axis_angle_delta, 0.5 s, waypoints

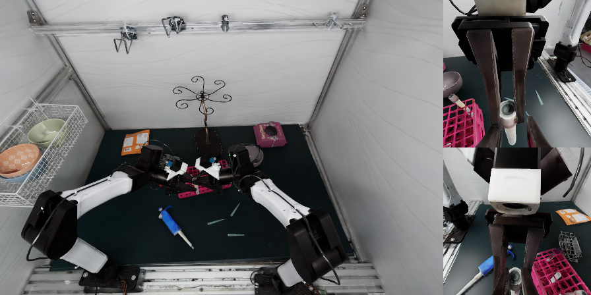R 276 9 228, -1 96 -28, 100 1 1, 15. L 272 22 197, -10 -96 -26, -99 11 -1, 29. Camera -112 -110 876, 64 5 -77, 6 -100 -1

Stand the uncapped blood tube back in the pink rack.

right position: -0.3 0.0 0.0; rotation: -0.04 0.73 0.68 1.0; gripper: 0.0
left position: 0.1 -0.2 0.5; rotation: -0.50 -0.12 0.86 0.7; gripper: 2.8
